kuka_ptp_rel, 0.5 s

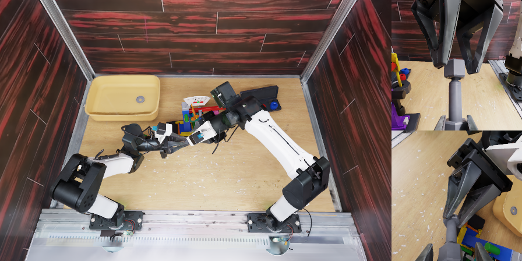R joints 35 94 93 -63 -35 -89, 249 -6 255, -4 68 -73, 74 51 44, 40. L joints -23 87 28 60 63 -2, 250 39 207, 7 -100 0, -100 -7 3, 20. Camera -137 -15 981, 49 2 -87, 2 -100 -1

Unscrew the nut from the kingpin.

R: PTP_REL {A1 -0.14, A2 -0.19, A3 -0.35, A4 0.02, A5 -0.34, A6 50.22}
R: GRIP(39.5)
L: PTP_REL {A1 0.00, A2 0.10, A3 -0.05, A4 0.10, A5 0.00, A6 -0.06}
L: GRIP(0.0)
